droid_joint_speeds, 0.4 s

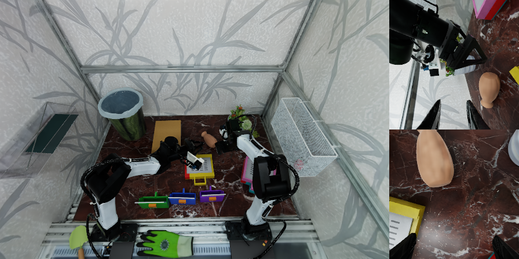R joints 8 101 72 -38 -3 -8, 399 -239 102, 38 11 -92, 29 -96 0, 91. L joints -41 109 59 39 21 91, 362 -95 182, 45 -87 -19, -15 14 -98, 31. Camera -116 -58 893, 64 -1 -77, -1 -100 0

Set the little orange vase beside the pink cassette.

[0.08, 0.36, 0.43, -0.06, -0.06, -0.14, 0.00, 0.00, 0.00, 0.00, 0.00, 0.00, 0.00, 0.66]
